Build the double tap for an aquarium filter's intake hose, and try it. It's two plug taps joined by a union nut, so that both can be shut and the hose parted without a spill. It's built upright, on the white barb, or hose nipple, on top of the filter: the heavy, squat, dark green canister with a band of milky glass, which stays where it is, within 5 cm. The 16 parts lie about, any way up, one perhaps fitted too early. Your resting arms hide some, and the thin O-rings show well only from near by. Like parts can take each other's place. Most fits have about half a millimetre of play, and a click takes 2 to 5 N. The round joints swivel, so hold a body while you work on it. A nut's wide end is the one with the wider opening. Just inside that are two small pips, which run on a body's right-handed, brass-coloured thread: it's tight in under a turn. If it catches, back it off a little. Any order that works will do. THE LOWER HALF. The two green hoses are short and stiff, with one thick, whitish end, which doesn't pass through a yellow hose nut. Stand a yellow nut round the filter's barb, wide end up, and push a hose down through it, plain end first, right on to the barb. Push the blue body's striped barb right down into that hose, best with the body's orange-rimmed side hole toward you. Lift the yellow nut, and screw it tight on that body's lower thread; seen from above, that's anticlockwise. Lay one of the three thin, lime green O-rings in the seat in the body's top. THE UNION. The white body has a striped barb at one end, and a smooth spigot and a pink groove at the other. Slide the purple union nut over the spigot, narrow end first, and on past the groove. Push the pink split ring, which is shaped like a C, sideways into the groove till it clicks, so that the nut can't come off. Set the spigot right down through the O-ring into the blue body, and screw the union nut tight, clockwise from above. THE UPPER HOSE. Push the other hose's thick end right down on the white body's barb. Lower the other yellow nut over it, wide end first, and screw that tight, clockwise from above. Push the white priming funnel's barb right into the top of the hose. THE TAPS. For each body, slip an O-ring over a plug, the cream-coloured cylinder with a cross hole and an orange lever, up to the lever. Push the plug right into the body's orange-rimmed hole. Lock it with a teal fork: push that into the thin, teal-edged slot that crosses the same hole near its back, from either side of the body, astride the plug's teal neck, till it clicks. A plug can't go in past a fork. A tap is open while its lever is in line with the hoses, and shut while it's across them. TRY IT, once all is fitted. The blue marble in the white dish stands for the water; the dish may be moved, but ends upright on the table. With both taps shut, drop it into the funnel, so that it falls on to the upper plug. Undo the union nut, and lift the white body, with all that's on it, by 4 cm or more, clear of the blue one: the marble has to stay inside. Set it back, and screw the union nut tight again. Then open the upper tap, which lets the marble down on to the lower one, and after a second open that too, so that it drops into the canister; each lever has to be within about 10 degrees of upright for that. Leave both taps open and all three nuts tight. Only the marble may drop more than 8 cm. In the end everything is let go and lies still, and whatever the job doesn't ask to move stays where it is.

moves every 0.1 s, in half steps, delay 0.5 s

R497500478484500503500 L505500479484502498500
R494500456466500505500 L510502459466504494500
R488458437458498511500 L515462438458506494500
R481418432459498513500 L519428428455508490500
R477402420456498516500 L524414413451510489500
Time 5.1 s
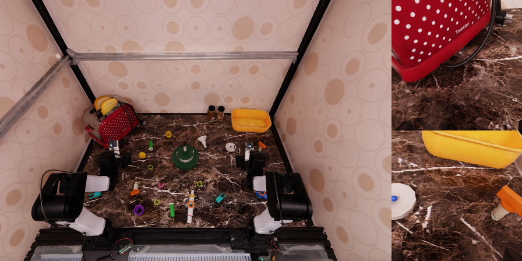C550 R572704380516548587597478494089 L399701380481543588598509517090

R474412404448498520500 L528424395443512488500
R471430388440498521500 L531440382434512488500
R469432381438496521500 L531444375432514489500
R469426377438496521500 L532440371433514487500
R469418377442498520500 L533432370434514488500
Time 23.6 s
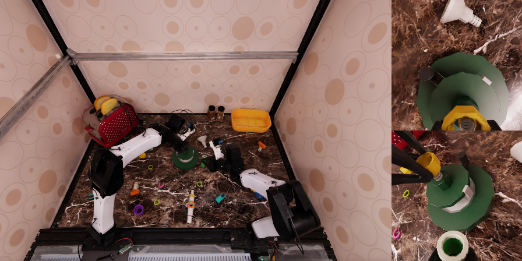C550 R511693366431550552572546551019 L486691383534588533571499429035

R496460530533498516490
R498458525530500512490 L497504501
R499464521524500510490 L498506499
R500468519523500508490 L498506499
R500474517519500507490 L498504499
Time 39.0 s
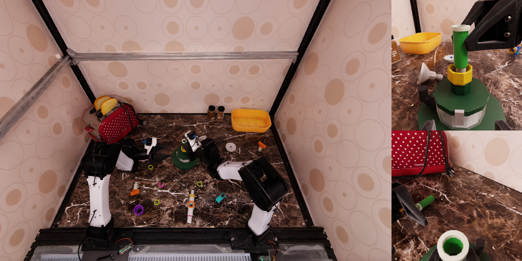C550 R486682382432526569571500570019 L466695379599500515515500401050

R500520500495500496490
R500520500
R500520500
R500520500
R500520500
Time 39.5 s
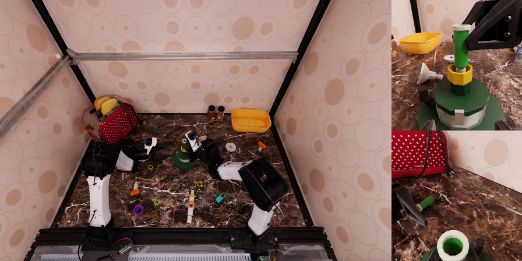C550 R486682382432526569571501570019 L466695379599500515515500401050

R500520500
R500518500
R500514500
R500508500
R500508500
R500508500
R500508500
R500508500
R500508500
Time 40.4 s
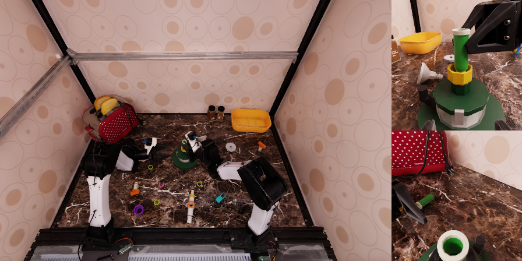C550 R486684382432527568571501570019 L466695379599500515515499401050

R501506498
R501506498
R501506498
R501506498
R501506498
R501506498
R501506498
R500504500
R500504500
R498506499502500501490
R498506499506500502490
R498514499
R501512498504500501490
R503500499506500502490
R504502499
R503508499
R503510499
R501512496502500501490
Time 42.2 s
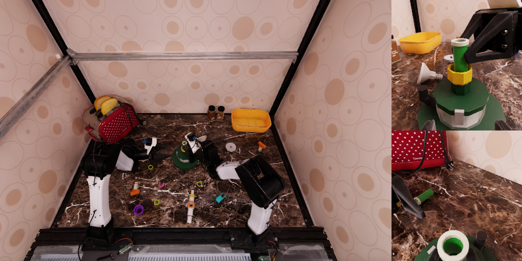C550 R486687383433529568571502570019 L466695379599500515515499401050

R501514496
R504520495500500500490
R503520497
R503520497
R501520496
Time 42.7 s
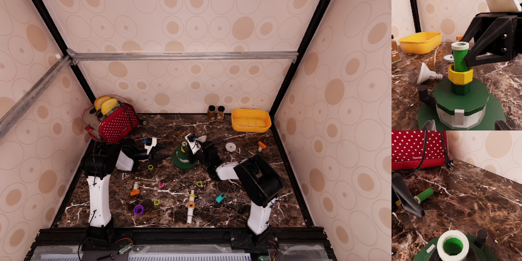C550 R486688383432528568571501570019 L466695379599500515515499401050

R501520496
R501520496
R503520497
R503520497
R503520497
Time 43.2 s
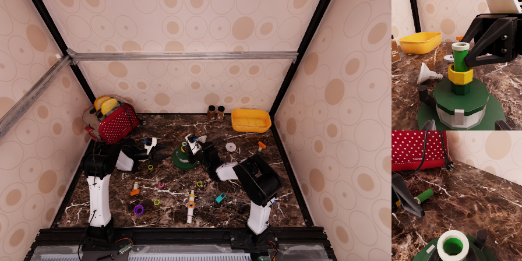C550 R486689382432527568571501570019 L466695379599500515515499401050

R502520494
R501520496
R501520496
R503520497
R503520497
R503520497
R503520497
R501520496
R501510496501500498490
R501500498504500501490
R502500501504500501514
R502500501504500501514
R501500498504500501510
R501490498506500502500
R500488500506500502500
R502488501
R500490500
R500490500
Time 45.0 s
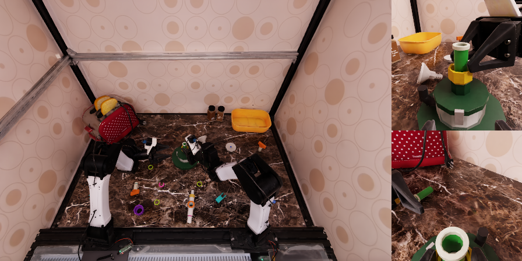C550 R486690382432528568571501570031 L466695379599500515515499401050

R508488488
R518488479502498501500
R532496463496498494517
R540504453489496488517
R548506447483494483509
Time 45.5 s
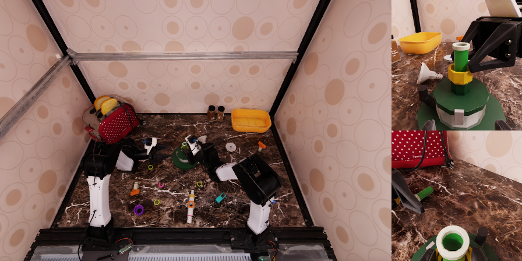C550 R487690382432527568571501570031 L466695379599500515515499401050

R553498446481494481500
R558496444480492478500
R562504437477490475500
R545508450479492480500
R546512446478492479500
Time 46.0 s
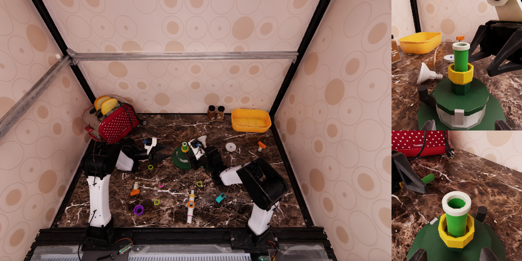C550 R492694376434534567571501570047 L466695379599500515515499401050

R550514441474490476500
R549508445478490479500
R556502443478492479500
R559502440476490477500
R553496444478490478500
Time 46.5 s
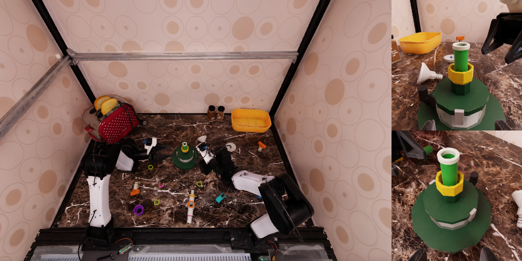C550 R504694367439550561570500571047 L466695379599500515515499401050

R557488446480490478500
R560482449479490476500
R554480455482492479500
R558480455481490476500
R565484453480490474500
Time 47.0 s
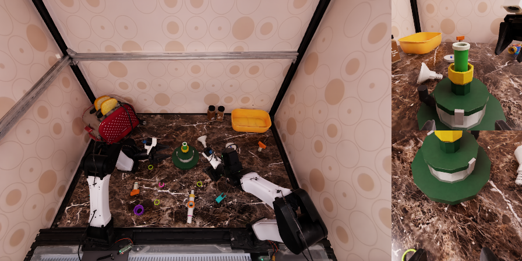C550 R516698357447568550569500572047 L466695379599500515515499401050

R560482462483492477500
R565480459483492475500
R568482456480492472500
R557480465485494476500
R561482464482492473500
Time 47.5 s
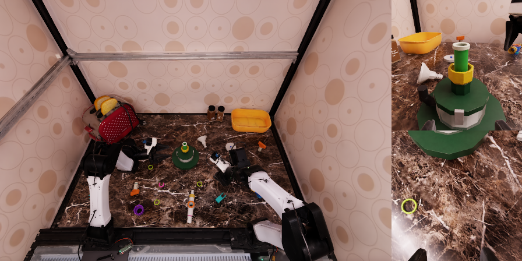C550 R530699348459584537567500574047 L466695379599500515515499401050

R571486461479492469500
R557484471483494477500
R564488469480494474500
R569490467474494470500
R577490468471494467500
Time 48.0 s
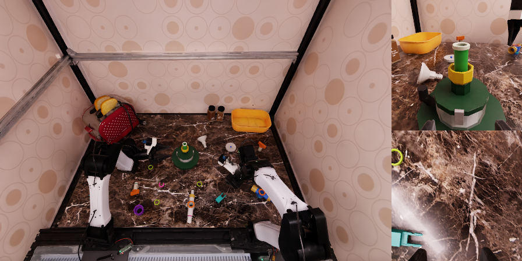C550 R542699343472592526566499575047 L466695379599500515515499401050

R581490467472494465500
R575490467473494467500
R572488470473494467500
R564488474474494470500
R559488476476494472500
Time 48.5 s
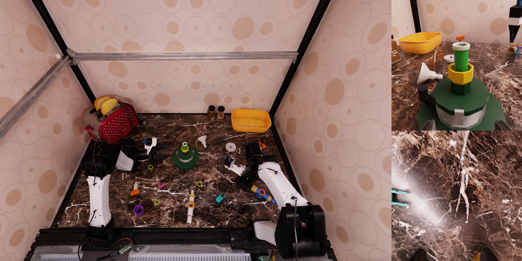C550 R554699338488598512565499576047 L466695379599500515515499401050

R540484482483496481500
R538484488487498483500
R534484493489498483500
R529484495490498486500
R525486494491498490500
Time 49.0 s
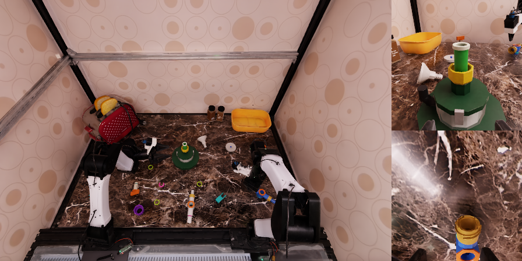C550 R568701334507600496563498577047 L466695379599500515515499401050

R522488493491498490500
R519488494492500493500
R513494494491500495500
R511496493494500498500
R508498494
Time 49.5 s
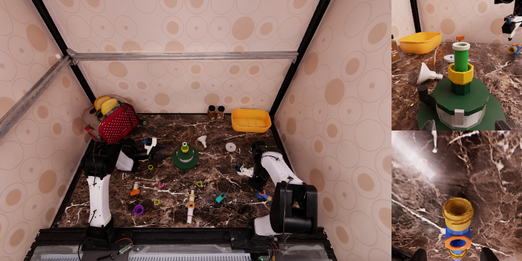C550 R574702333517598489562498578047 L466695379599500515515499401050

R506498494
R503498492
R501496490
R501494490
R502494488494500500500
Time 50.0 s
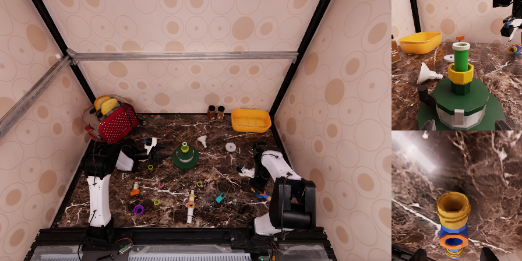C550 R577703332520597485563499578047 L466695379599500515515499401050

R500494487494500500500
R500494487494500500500
R499494491
R500494494
R501494498
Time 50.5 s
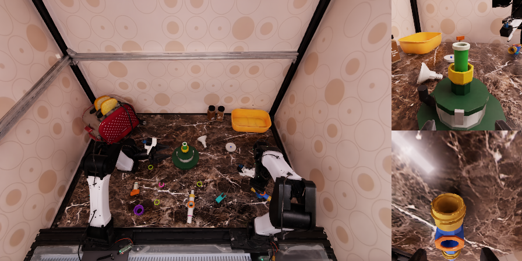C550 R578704333520597486562498578047 L466695379599500515515499401050

R499496502
R501496504
R500496506
R500496506
R501498504
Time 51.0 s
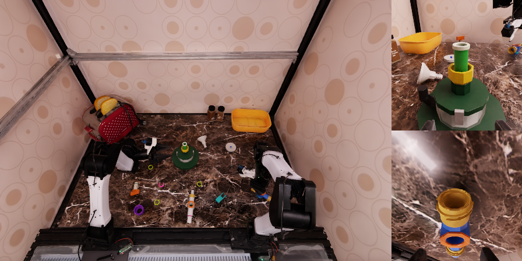C550 R578704331520596483562501578047 L466695379599500515515499401050

hold
hold
hold
R506518506504498499500
R511534512509498499500
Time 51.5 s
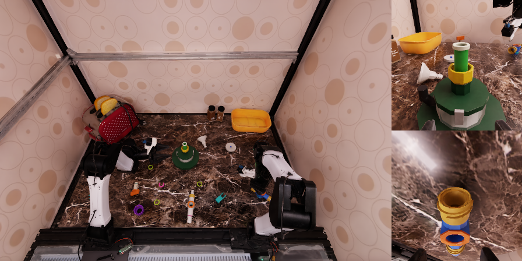C550 R578703331520596483562500578047 L466695379599500515515499401050

R511536510509498499500
R508540501503498499500
R508538496
R507540492
R506534489
R505530491497500501500
R503526491
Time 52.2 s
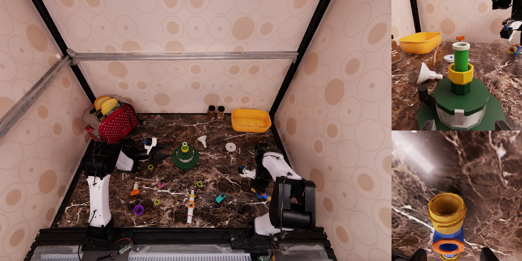C550 R579706332521597486562498578047 L466695379599500515515499401050

R503528486
R500528483496500501500
R501524485
R500520489
R501514492
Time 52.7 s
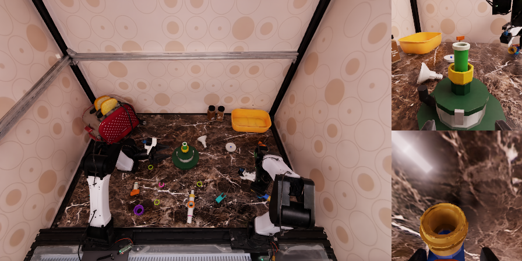C550 R580711332521597486562498578047 L466695379599500515515499401050

R499512491
R499512491
R500512489
R501510492
R501506496
